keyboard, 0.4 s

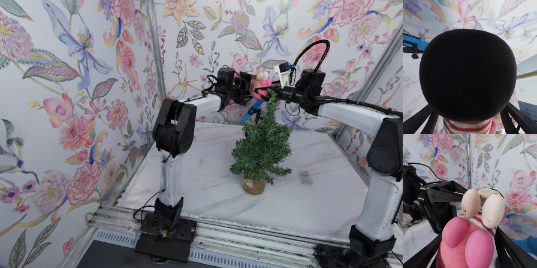R 259 270 703, -78 3 63, 63 2 78, 71. L 230 274 730, 81 3 58, 2 -100 2, 93. Camera 653, 0 59 80, 100 0 0

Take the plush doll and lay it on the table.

R> d15 r2 s2 i2 e4 l1 x39 L> a41 f14 s9 k3 q3 j3
